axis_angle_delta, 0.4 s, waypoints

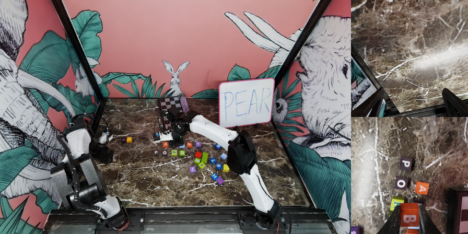R 338 100 84, 2 38 -92, 97 21 11, 28. L 248 424 100, 8 -3 -100, -34 -94 0, 92. Camera -123 87 863, 64 -2 -77, -1 -100 2

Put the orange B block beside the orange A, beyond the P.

right position: 3.9 7.4 -4.8; rotation: 0.35 0.00 -0.94 13.4; gripper: 1.8
left position: 0.1 -0.1 -0.1; rotation: -0.51 -0.84 0.19 0.3; gripper: 9.3
